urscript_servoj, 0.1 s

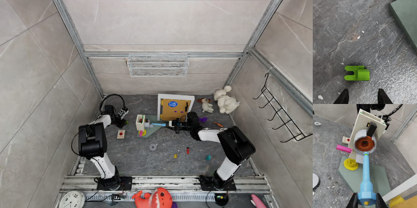R joints 26 100 42 38 -50 -41, 323 -10 146, 21 95 -24, 91 -10 41, 24. L joints 10 104 61 -25 20 40, 404 315 53, 43 -29 -86, -56 -83 0, 36. Camera -120 63 901, 64 0 -77, 0 -100 0
servoj([0.4511, 1.7462, 0.7279, 0.6578, -0.8752, -0.7096]) # right
rq_move(189) # right
servoj([0.1719, 1.8127, 1.0732, -0.4328, 0.3574, 0.7013]) # left
rq_move(155) # left

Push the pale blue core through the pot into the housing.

servoj([0.4834, 1.7610, 0.7538, 0.6618, -0.8640, -0.6854]) # right
rq_move(255) # right
rq_move(154) # left
